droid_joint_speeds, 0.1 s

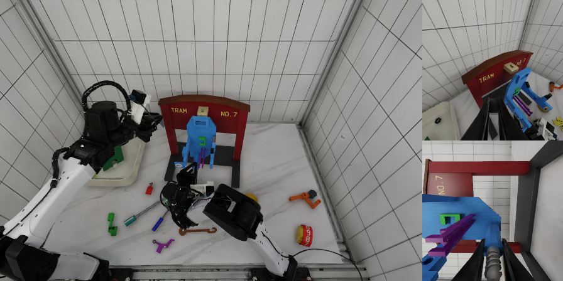R joints 60 129 67 60 82 92, 372 0 130, 93 -38 0, 0 0 -100, 26. L joints -19 81 83 -18 18 6, 405 110 378, 76 -59 -26, -62 -79 -2, 14. Camera -120 -62 880, 64 0 -76, 0 -100 0

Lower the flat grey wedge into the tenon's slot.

[-0.06, 0.07, 0.09, -0.05, -0.03, 0.02, 1.00, 0.00, 0.01, 0.03, -0.02, 0.00, 0.00, 1.00]
